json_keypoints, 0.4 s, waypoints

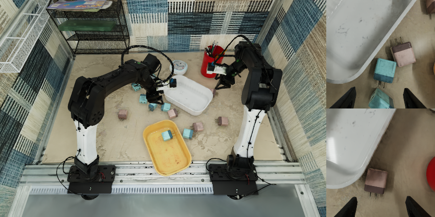R 431 -286 88, 6 45 -89, 99 -15 0, 64. L 342 1 93, 1 -45 -89, -100 0 -1, 64. Camera -184 -19 860, 52 1 -86, -1 -100 -2
{"right": {"points": [423.1, -340.6, 194.8, 389.4, -280.4, 88.1, 472.4, -292.6, 87.9]}, "left": {"points": [340.5, 55.2, 200.5, 300.0, 1.2, 92.9, 383.5, 1.0, 94.0]}}

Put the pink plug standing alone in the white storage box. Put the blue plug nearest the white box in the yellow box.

{"right": {"points": [421.5, -346.3, 165.8, 388.6, -286.5, 58.5, 471.9, -296.8, 60.1]}, "left": {"points": [339.6, 59.5, 173.8, 300.5, 2.0, 67.3, 384.6, 2.2, 69.6]}}
